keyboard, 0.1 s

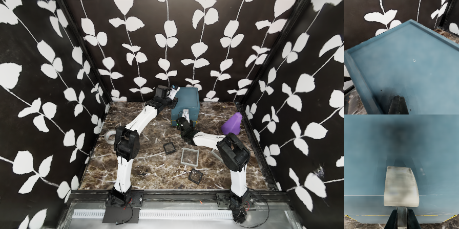R 95 783 584, 5 39 92, 100 0 -6, 13. L 34 671 667, 59 46 66, 74 0 -67, 0. Camera 907, 1 78 62, 100 -1 0

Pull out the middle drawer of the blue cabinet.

R> d1 s13 x13
